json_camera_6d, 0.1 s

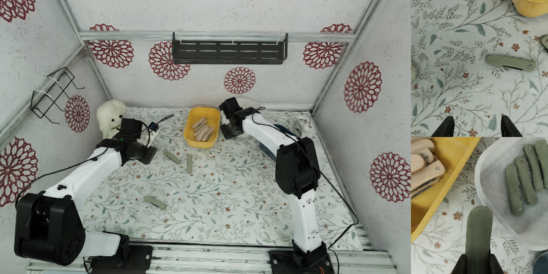R 119 -24 906, 0 15 99, 91 -41 7, 22. L -233 58 803, 9 10 99, 88 47 -12, 45. Camera 792, -1 -63 -77
{"right": {"position": [0.119, -0.024, 0.906], "rotation": [-0.414, -0.900, 0.139, 0.910, -0.408, 0.068], "gripper": 0.022}, "left": {"position": [-0.233, 0.058, 0.803], "rotation": [0.473, -0.880, 0.045, 0.877, 0.465, -0.121], "gripper": 0.045}}

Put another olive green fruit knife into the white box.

{"right": {"position": [0.130, -0.073, 0.919], "rotation": [-0.485, -0.874, 0.020, 0.871, -0.482, 0.097], "gripper": 0.000}, "left": {"position": [-0.233, 0.058, 0.803], "rotation": [0.473, -0.880, 0.046, 0.877, 0.465, -0.121], "gripper": 0.046}}
